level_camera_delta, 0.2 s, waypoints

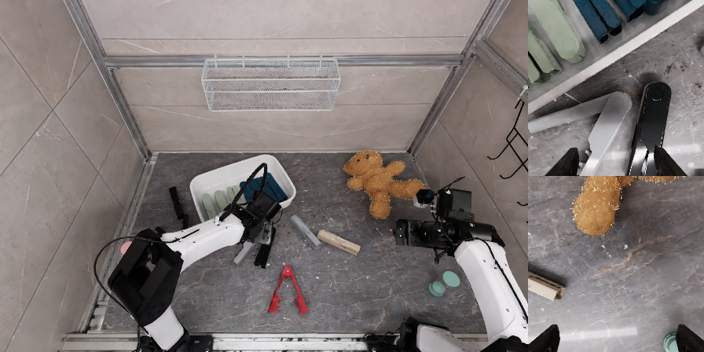R 418 712 375, 4 88 48, 100 0 -8, 91. L -33 784 422, 1 90 43, 99 4 -12, 58. Camera 879, 0 77 64, 100 1 0

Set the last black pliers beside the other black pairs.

R500500500500501500501 L530520469503522495501
